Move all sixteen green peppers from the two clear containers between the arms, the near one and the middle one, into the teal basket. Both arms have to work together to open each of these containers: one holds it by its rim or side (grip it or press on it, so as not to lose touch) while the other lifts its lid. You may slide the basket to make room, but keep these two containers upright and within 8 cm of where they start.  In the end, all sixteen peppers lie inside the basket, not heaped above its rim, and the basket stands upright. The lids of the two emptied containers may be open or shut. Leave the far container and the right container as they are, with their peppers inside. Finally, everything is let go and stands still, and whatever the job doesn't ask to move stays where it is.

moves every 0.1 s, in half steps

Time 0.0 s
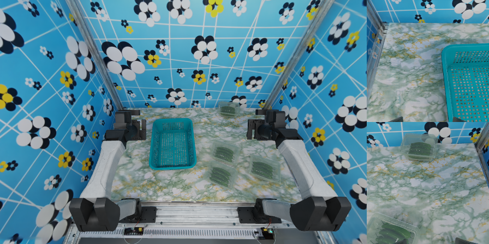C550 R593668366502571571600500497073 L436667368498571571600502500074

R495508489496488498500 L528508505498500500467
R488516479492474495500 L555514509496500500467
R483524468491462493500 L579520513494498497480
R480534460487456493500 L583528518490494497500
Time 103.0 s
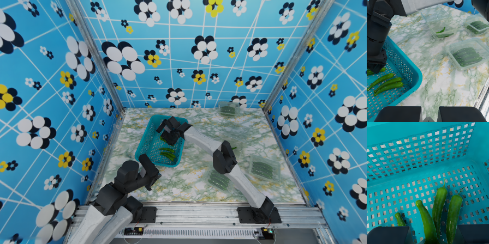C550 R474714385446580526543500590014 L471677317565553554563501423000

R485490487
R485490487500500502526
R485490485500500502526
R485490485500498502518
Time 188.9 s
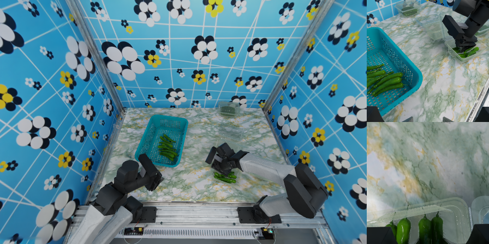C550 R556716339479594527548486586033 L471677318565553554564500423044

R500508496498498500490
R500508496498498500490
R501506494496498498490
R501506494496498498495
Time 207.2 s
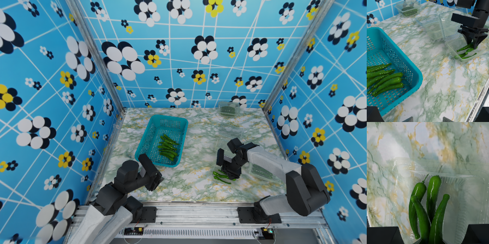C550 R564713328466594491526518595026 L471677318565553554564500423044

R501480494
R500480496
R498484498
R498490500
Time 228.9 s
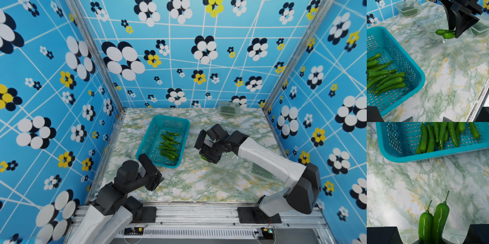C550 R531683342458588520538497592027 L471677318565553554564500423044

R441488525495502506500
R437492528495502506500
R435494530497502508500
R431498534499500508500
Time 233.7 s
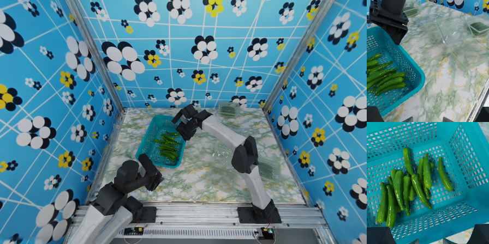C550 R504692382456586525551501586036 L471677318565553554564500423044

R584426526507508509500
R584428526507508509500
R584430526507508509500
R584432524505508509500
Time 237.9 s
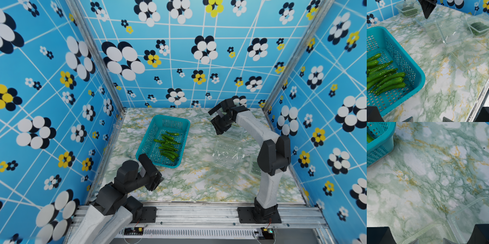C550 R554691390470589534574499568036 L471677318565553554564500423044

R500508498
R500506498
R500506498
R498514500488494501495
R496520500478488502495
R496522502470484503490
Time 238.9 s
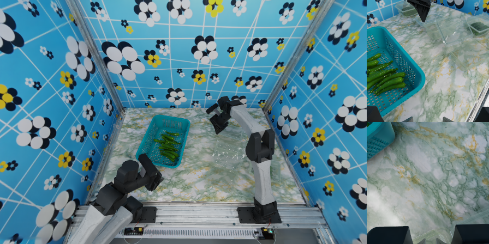C550 R553699394467593512568515572008 L471677318565553554564500423044

R499512470482484504492
R499510468488490503496
R498508478494492503495
R498508484498492502500
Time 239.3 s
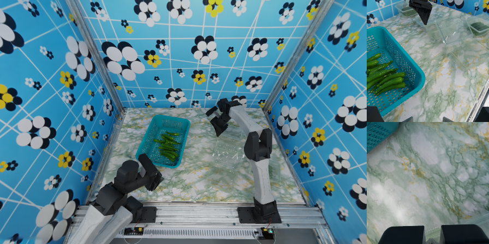C550 R553702390466594504566521572000 L471677318565553554564500423044

R495504491502492502500
R492500499506492505500
R489494505510494505500
R491490511512494505500
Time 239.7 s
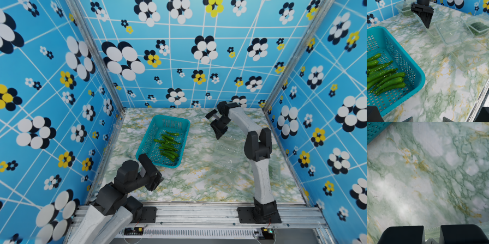C550 R553706387466594499566524572000 L471677318565553554564500423044

R493484515514494503500
R493484513514494501500
R495484514514494501500
R495484514514494501500
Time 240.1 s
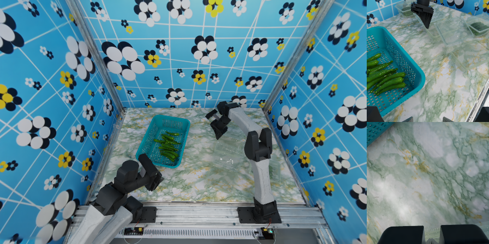C550 R553706387465594500565524572000 L471677318565553554564500423044

R495482514512494501500
R495484514512494501500
R497484514512496501500
R497484512510496501500
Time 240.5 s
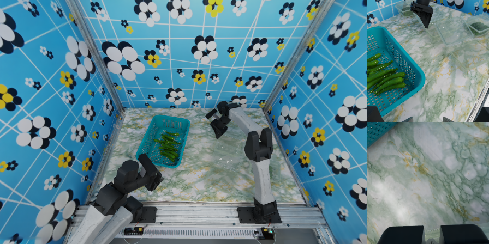C550 R553706389465594503564522574000 L471677318565553554564500423044

R499484506506498501500
R500486502
R502488498
R500488498
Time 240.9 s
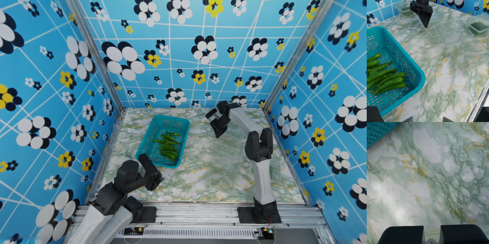C550 R553705389465593504563521575000 L471677318565553554564500423044

R500488496
R500490496
R500494496
R500498496
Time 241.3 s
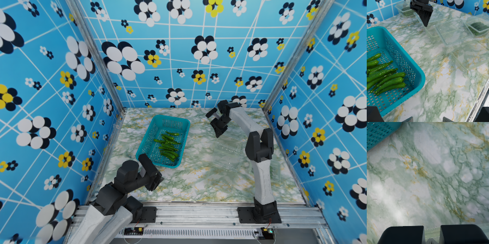C550 R553704390464593505563520575000 L471677318565553554564500423044

R500500496
R500498496
hold
hold
hold
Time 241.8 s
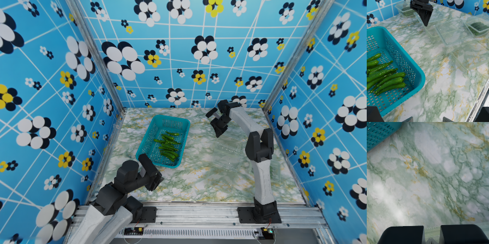C550 R553703389464593505563520575000 L471677318565553554564500423044

R500504498
R500504500
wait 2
R500504500
R500504500
R498480502506500501500
R498456504512500503500
R498424504520500506500
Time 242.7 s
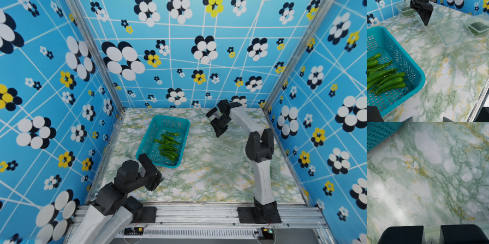C550 R553702389464593506563520575000 L471677318565553554564500423044

R496396502528500507500
R492380497531498509540
R489380493531498509540
R483396484528496507540
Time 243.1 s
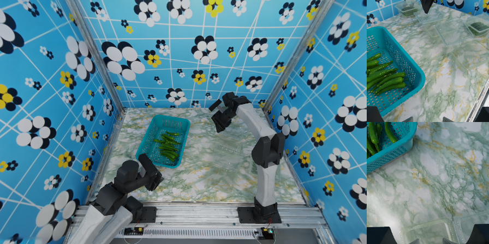C550 R552683390460589521562510578041 L471677318565553554564500423044

R480408480524494506538
R480420478522494506526
R484424478520496506508
R491448485514498503500
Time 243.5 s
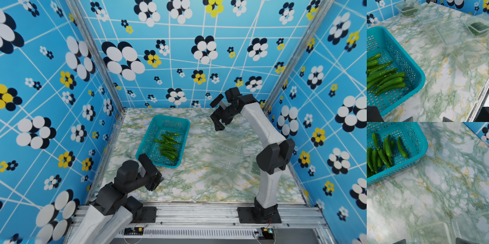C550 R550671387457585529560503580075 L471677318565553554564500423044

R495472491508498503500
R496494496
R496502498
R496502498
R496502498
R496502498
R496502498
R496502500
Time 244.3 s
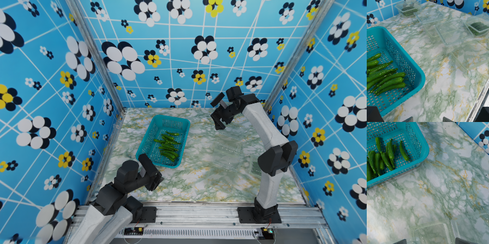C550 R549668386456584531559501580073 L471677318565553554564500423044

hold
hold
hold
hold
hold
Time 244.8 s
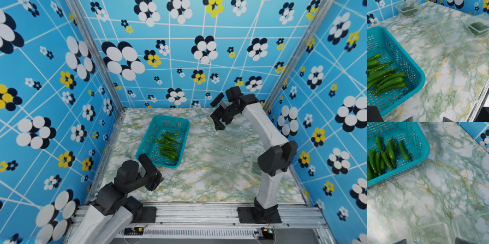C550 R549668386456584531559501581073 L471677318565553554564500423044

hold
hold
hold
hold
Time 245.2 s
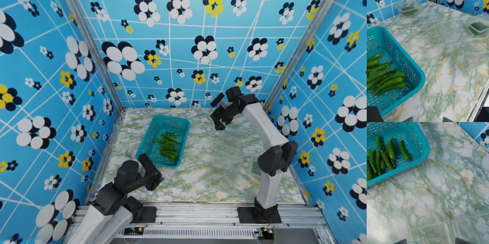C550 R549668386456584531559501581073 L471677318565553554564500423044

hold
hold
hold
hold
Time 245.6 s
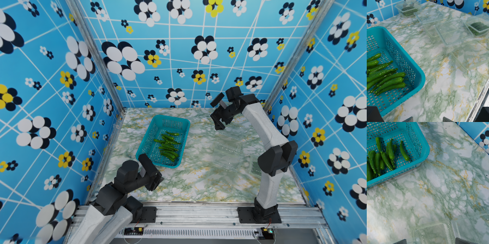C550 R549668386456584531559501581073 L471677318565553554564500423044

hold
hold
hold
hold
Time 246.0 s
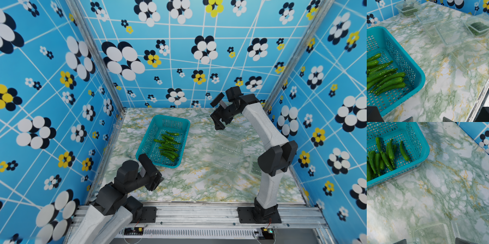C550 R549668386456584531559501581073 L471677318565553554564500423044

done
